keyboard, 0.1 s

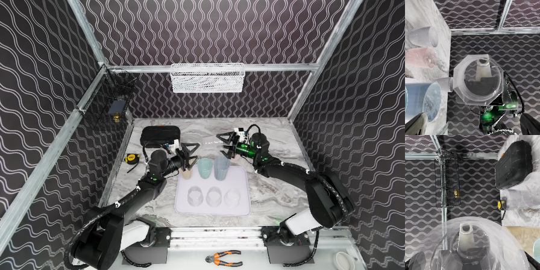R 75 635 478, -89 9 44, 9 100 -3, 83. L -33 641 426, 82 7 57, 6 -100 3, 93. Camera 881, -1 77 63, 100 1 0

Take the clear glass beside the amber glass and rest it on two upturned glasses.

R> s1 j1 x4 L> a1 w2
